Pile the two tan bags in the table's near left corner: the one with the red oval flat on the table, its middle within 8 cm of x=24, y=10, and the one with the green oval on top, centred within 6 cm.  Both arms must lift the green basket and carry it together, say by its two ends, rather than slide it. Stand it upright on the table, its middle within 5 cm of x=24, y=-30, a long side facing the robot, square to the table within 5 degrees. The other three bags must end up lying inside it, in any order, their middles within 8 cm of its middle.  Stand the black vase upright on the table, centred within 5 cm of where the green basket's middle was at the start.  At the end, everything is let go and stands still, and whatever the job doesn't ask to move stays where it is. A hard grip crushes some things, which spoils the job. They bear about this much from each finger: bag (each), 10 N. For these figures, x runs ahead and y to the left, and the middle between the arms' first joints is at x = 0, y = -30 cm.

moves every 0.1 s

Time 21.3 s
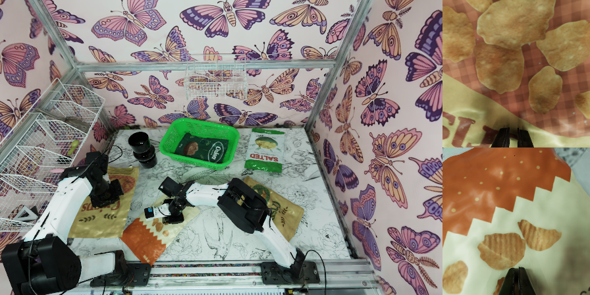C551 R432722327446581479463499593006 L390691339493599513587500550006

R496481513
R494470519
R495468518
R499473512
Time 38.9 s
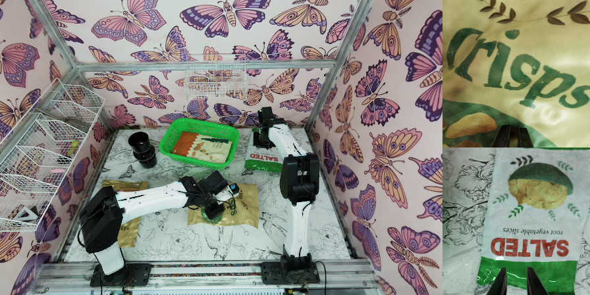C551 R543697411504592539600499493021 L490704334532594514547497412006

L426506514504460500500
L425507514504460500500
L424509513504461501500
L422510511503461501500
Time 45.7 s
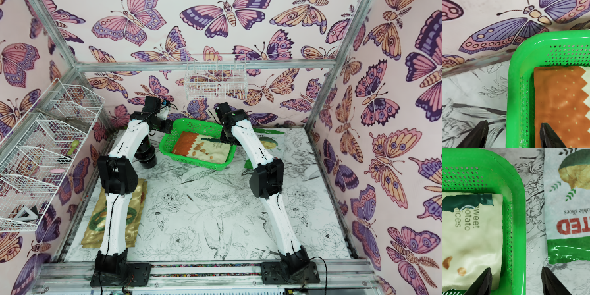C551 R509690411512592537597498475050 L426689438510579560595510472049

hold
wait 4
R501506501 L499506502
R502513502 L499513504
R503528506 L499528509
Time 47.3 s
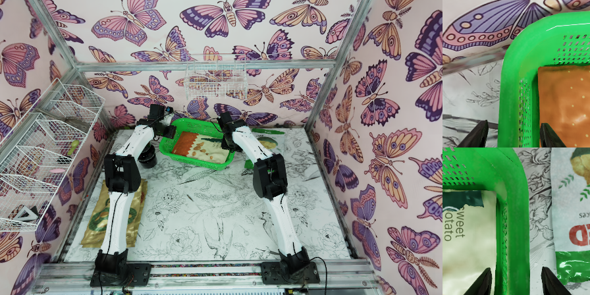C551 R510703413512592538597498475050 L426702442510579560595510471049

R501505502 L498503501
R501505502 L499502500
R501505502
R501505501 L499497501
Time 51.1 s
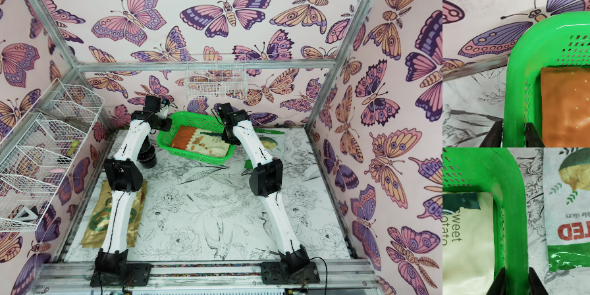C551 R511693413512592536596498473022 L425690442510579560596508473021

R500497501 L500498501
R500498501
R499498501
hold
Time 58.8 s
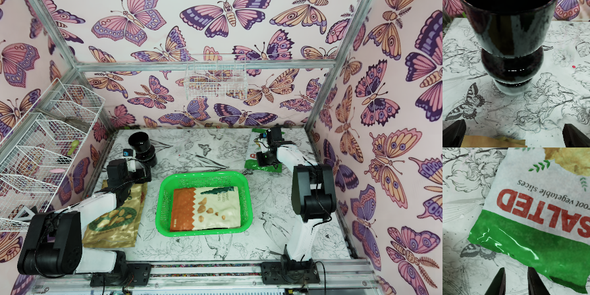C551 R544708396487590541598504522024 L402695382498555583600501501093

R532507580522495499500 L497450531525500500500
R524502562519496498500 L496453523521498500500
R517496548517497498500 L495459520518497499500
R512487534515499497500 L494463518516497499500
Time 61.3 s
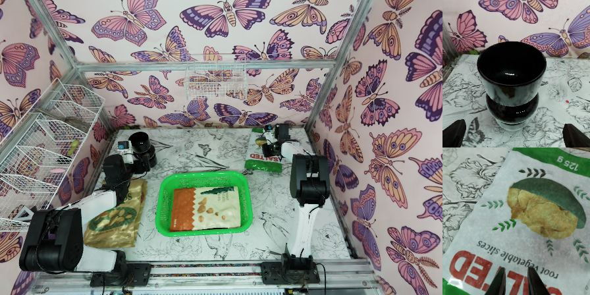C551 R552711416485581556596499526024 L401683389498537593600500502093

R499507500 L499505504
R498512502501500500500 L498509509
R498519502 L496516522
R499524503 L494519534
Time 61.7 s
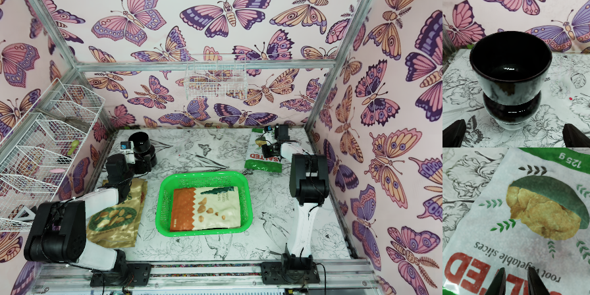C551 R552714416485581556596499526024 L401688392498541591600500502093

R499525501 L493513541503500500500
R499525500 L493505541505501500500
R499520500 L496496535506501500500
R500516500 L497493530506501500500
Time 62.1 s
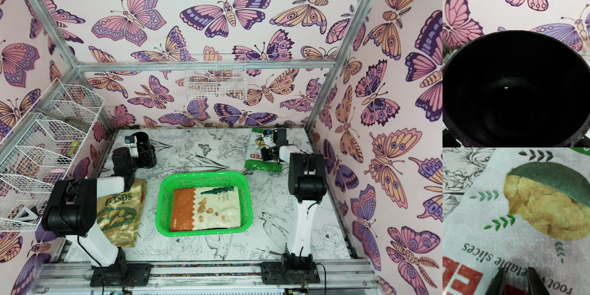C551 R552720416485582556596499526024 L399693404497541591600500503093

R500511500 L498495522505501501500
R500508499 L499498517503501501500
R499506499 L499499510
R499506498 L499498506
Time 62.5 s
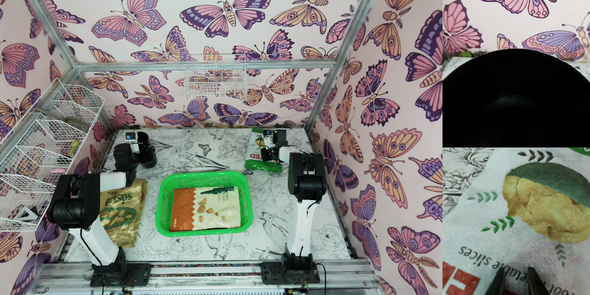C551 R552721417485581557596499526024 L399692409497539592600500503093

R499507497 L499499503
R500506497 L499500502
R500504498 L499500502
R500504498
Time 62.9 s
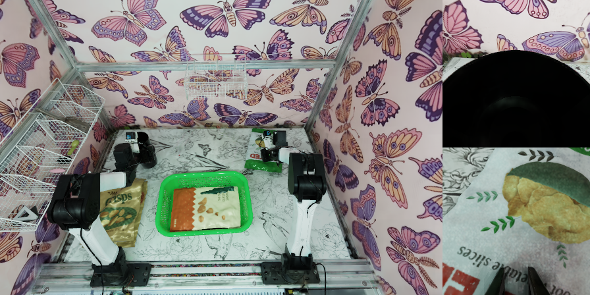C551 R552722417486580558596498526024 L399693409497539592600500503093

R500504497
R500504497 L500498502
R500503497 L500498501
R500503497 L500498501
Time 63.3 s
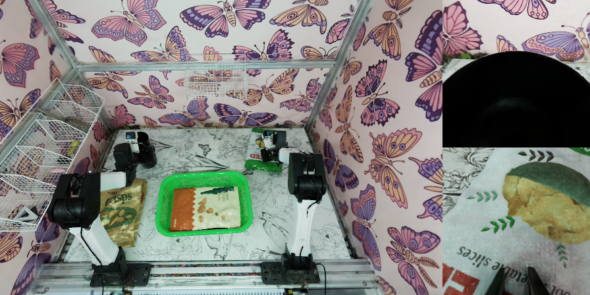C551 R552722417486580558596498526024 L398692410497538592600501503093

R500503497
R499503497
R500503497
R500503498
R500504498498500500484 L500501500500500499480
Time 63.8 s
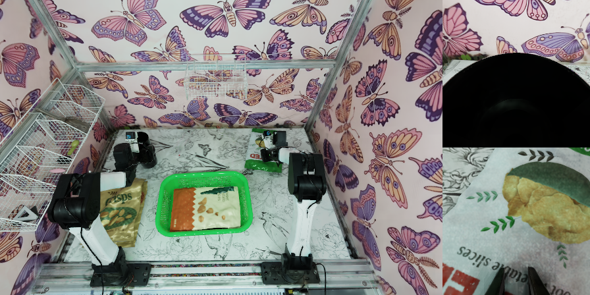C551 R552722417486580558596498526019 L399692410498538593600501502088

R499504498498500500484 L500501500500500499480
R500502499499500500494 L500501499500500500489
R500499500 L499500499500499500490
L499496499500499500490
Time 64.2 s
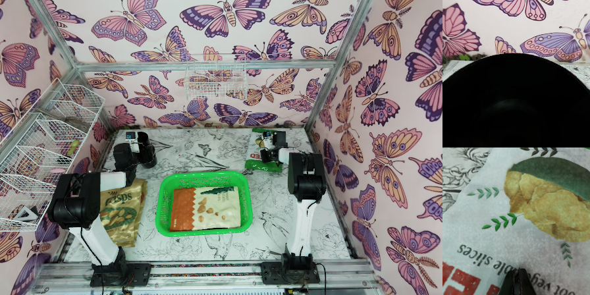C551 R551723417485581557596499526007 L399692410498538593600501502084

R501498500 L499492499500499500490
R501494500 L500481499
R500490500 L500470500
R500479500 L500466499
R500469500 L500463498
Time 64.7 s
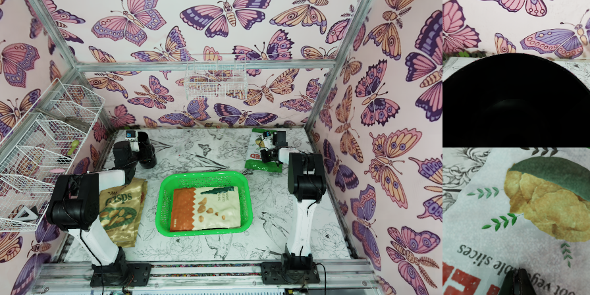C551 R551723416485581556596499526007 L399692410498543590600501501084

R500465500 L500464499505500500490
R500461502 L500464502507500500490
R500461505504500500500 L499464503508500500490
R500461509507500500500 L499464503508500500490
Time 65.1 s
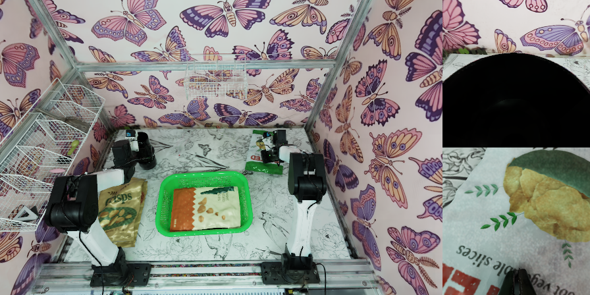C551 R552723413486585550597501526007 L399692409499545589600501501084

R500462512508500500500 L499464503508500500490
R500462514509500500500 L499464503509499500490
R500462514510500500500 L499465505509499500490
R500462515510500500500 L500466507510500500490
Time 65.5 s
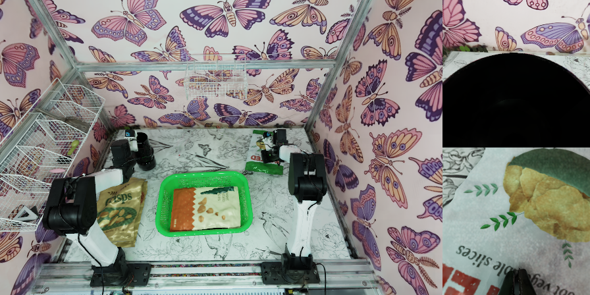C551 R552721413486585550597501526007 L399690408498547588600500502084

R500465515510500500500 L501468508511500500490
R500474513508500500500 L500473508510500500490
R500488507504500500500 L500480507508500500490
R499500503 L500487506506500500490
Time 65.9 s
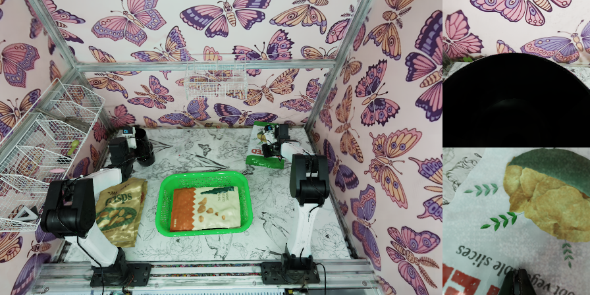C551 R552712416486581557597498526007 L398685409498541591600501502084

R499504501 L500492504504500500490
R499504501 L500496502
R499504501
R499504500
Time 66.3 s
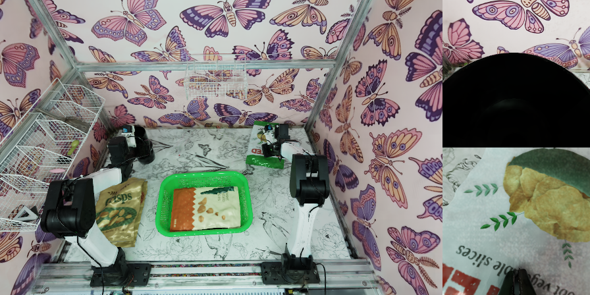C551 R552712417486581557597498526007 L398683410498538592600501502084

R499504500
R499505499 L501502500
R500505499 L501503500
R500505499 L500503500
R500505498 L501502500
R500505498 L501502500
R500505498 L501502500
R500505499 L501502500
R498500494499497500500 L501502500
R496495490499494500500 L500502500
R489481478499484500500 L500502500
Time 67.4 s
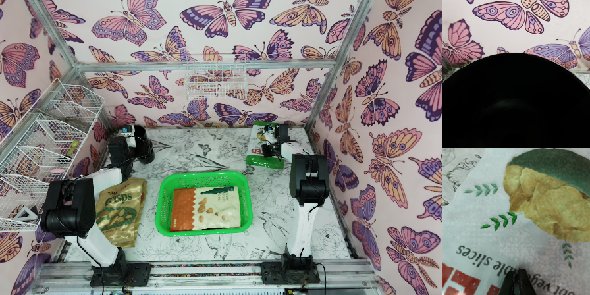C551 R551713416485581557596498528007 L398682410498538592600500502084

R482466467500475500500 L500502499
R474447455501466501500 L507501501499501500490
R469433449503459502500 L513501503499502500490
R462439441502455502500 L530499507499505500490
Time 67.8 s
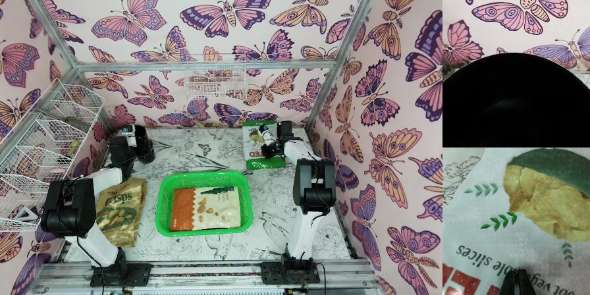C551 R544700406470580551584497554007 L400682410498537593600501501084

R457453434500453502500 L546497510499509500490
R451467430498452502500 L558499513498511500490
R446474427498451502500 L562505514496512500490
R440479425499451502500 L561513513494511500490
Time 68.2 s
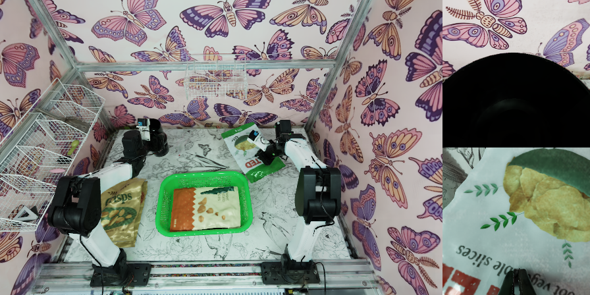C551 R530693389452581532553498585007 L420675415511533594599501488084

R440481425499452503500 L560517512493511501490
R442487425499454503500 L558520512493510501490
R444493423498456503500 L558521513493510502490
R446499423497457502500 L558524514494510502490
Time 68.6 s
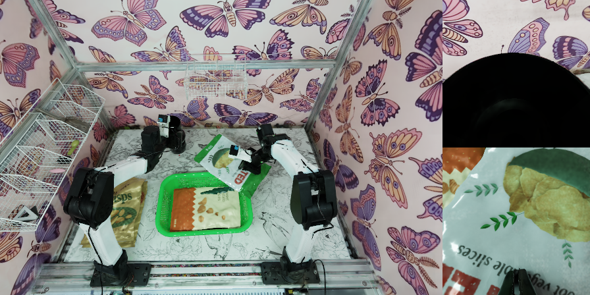C551 R511691371443582508510497599007 L441676419524534591597500474084

R448500424497458502500 L557526514495510502490
R451502428497459503500 L556532514495509502490
R453507430496460503500 L555537513495510502490
R464514441495467502500 L545539511495508502490
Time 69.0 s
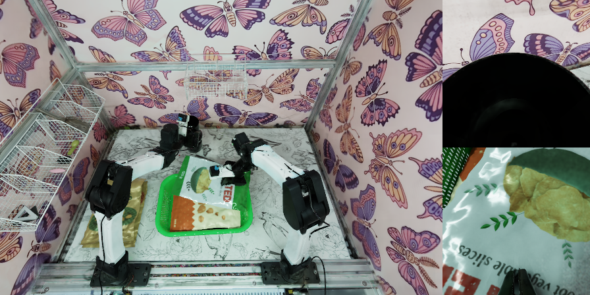C551 R492693353444582487468494594007 L460682424534535587593500464084

R474522452494473501500 L534539508495507502490
R487534468493482500500 L519533504496504502490
R494541479494487500500 L509526503497502502490
R498537486495491501500 L503516503
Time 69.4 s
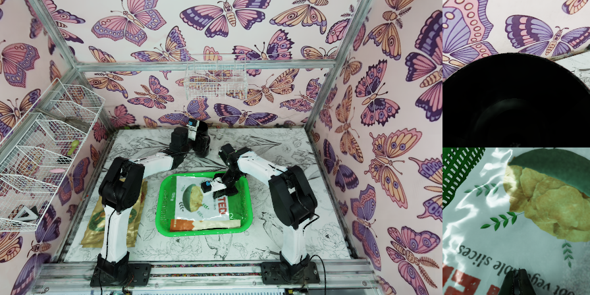C551 R486705345450583474451498587007 L468691425538539584591500459084

R500529489496494502500 L501509503
R499513490497496503500 L501505503
R499503491498497503500 L501505502
R500498490497497502500 L501506502
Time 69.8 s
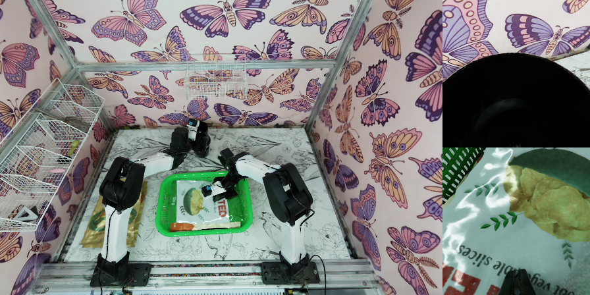C551 R486711345450582474449496586007 L468691425538539584591500459084

R501498488495497502500 L501506502
R502498487495498501500 L500506502
R502498488495498501500 L500505501
R502498488495498501500 L500503500
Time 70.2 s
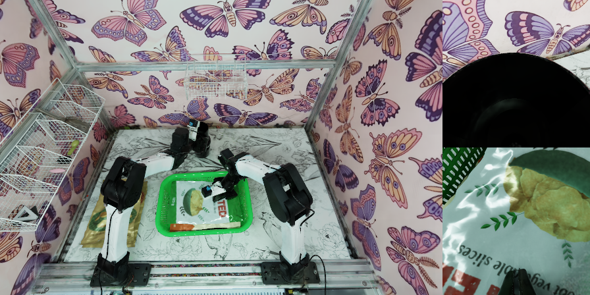C551 R485711345449582473448496585007 L468692426538539584591500459084

R502498490495499501500
R502498492496499500500
R502499494
R501499497
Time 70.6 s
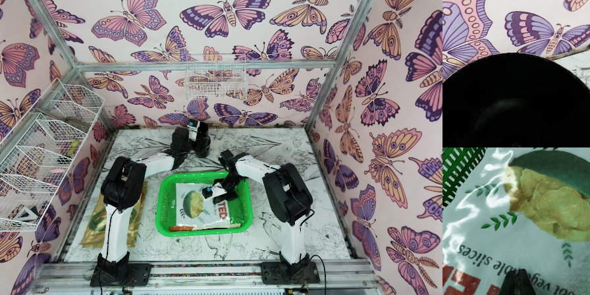C551 R486710342449581469447499585007 L468692426538539584591500459084

hold
hold
hold
hold
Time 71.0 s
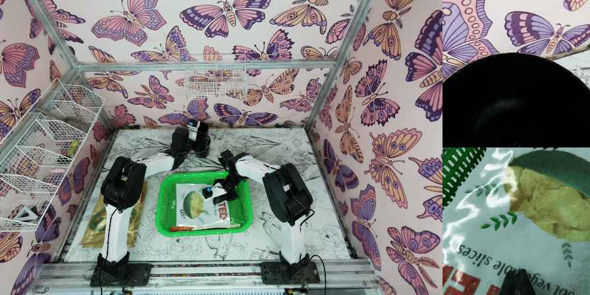C551 R486710342449580469447499585007 L468692426538539584591500458084

R500499501501500500516 L500500500500500500514
R500498501501500500516 L500500500500500500511
R500491501501500500509 L500498500500500500508
R501484502 L496517492492500503500
